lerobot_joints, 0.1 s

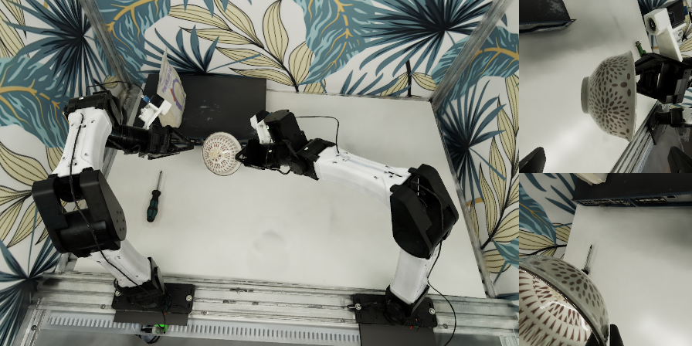R joints 44 109 81 -10 -19 44, 338 109 165, 28 76 -59, 30 -65 -70, 5. L joints 17 94 82 -80 59 32, 315 250 228, 22 -83 -52, -35 -56 75, 92. Camera -131 46 869, 52 1 -86, 5 -100 2
{"right_j1.pos": 44.3, "right_j2.pos": 108.5, "right_j3.pos": 80.8, "right_j4.pos": -10.4, "right_j5.pos": -19.1, "right_j6.pos": 43.8, "right_grip.pos": 6, "left_j1.pos": 16.9, "left_j2.pos": 93.8, "left_j3.pos": 81.8, "left_j4.pos": -80.0, "left_j5.pos": 58.9, "left_j6.pos": 32.1, "left_grip.pos": 99}

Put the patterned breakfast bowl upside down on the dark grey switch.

{"right_j1.pos": 44.3, "right_j2.pos": 108.5, "right_j3.pos": 80.8, "right_j4.pos": -10.4, "right_j5.pos": -19.1, "right_j6.pos": 43.8, "right_grip.pos": 0, "left_j1.pos": 13.1, "left_j2.pos": 93.4, "left_j3.pos": 75.8, "left_j4.pos": -69.1, "left_j5.pos": 60.5, "left_j6.pos": 24.3, "left_grip.pos": 100}
